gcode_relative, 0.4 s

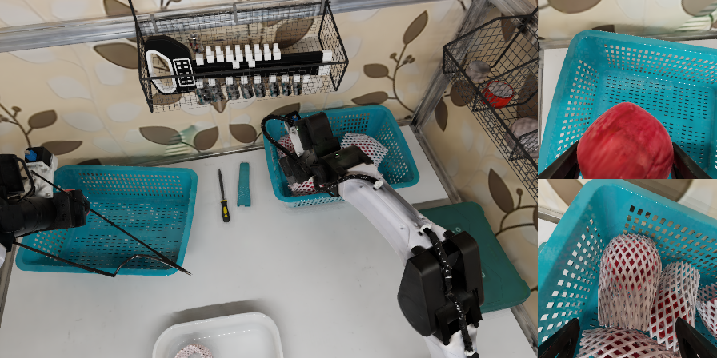R 609 -180 106, 65 1 -76, 22 -96 18, 84. L 538 335 178, 54 -4 -84, -7 -100 0, 74. Camera 146 -1 791, 52 -10 -85, -20 -98 0

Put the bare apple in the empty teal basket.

T1 G91 G1 X8.6 Y-0.6 Z-7.4 A0.0 B0.0 C0.0 S83.5
T2 G91 G1 X4.3 Y-2.7 Z-18.7 A0.0 B0.5 C0.1 S66.7
